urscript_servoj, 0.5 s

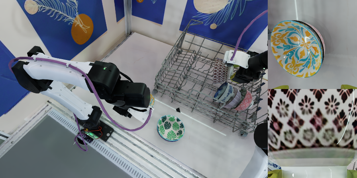R joints 16 123 141 -85 -13 -86, 447 -143 250, 30 32 -90, 91 19 38, 48. L joints -73 60 61 -75 -22 27, 119 140 189, 42 -13 -90, -90 5 -43, 38. Camera -119 -10 707, 48 31 -82, 54 -84 -1
servoj([0.2784, 2.1552, 2.4695, -1.4833, -0.2269, -1.5054]) # right
rq_move(124) # right
servoj([-1.2671, 1.0387, 1.0600, -1.3089, -0.3766, 0.4625]) # left
rq_move(151) # left

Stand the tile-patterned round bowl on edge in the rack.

servoj([0.3941, 2.2201, 2.5112, -1.5014, 0.1077, -1.5711]) # right
rq_move(249) # right
servoj([-1.2724, 1.0478, 1.0668, -1.4127, -0.3979, 0.4370]) # left
rq_move(150) # left
